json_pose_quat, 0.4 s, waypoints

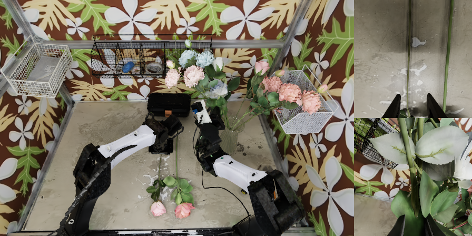R 425 -217 299, 94 -34 8, -32 -75 58, 24. L 352 2 90, 22 0 -98, -4 -100 -1, 35. Camera -97 -56 899, 62 -1 -78, -2 -100 0
{"right": {"position": [0.425, -0.217, 0.299], "rotation": [0.342, 0.671, 0.094, 0.651], "gripper": 0.024}, "left": {"position": [0.352, 0.002, 0.090], "rotation": [0.002, -0.994, 0.022, -0.112], "gripper": 0.035}}

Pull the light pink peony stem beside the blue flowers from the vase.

{"right": {"position": [0.424, -0.217, 0.299], "rotation": [0.346, 0.668, 0.098, 0.651]}, "left": {"position": [0.351, 0.003, 0.085], "rotation": [0.001, -0.995, 0.020, -0.102], "gripper": 0.036}}
